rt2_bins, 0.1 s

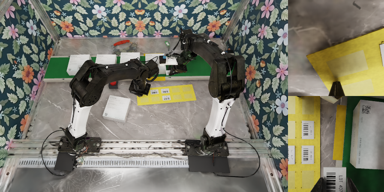R 381 -141 104, 1 44 -90, 99 11 7, 28. L 277 24 22, 3 2 -100, -26 -97 -2, 0. Camera -180 -17 838, 48 2 -88, 3 -100 -1

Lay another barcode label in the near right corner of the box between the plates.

0 138 136 129 128 126 125 190 138 147 134 127 125 128 255
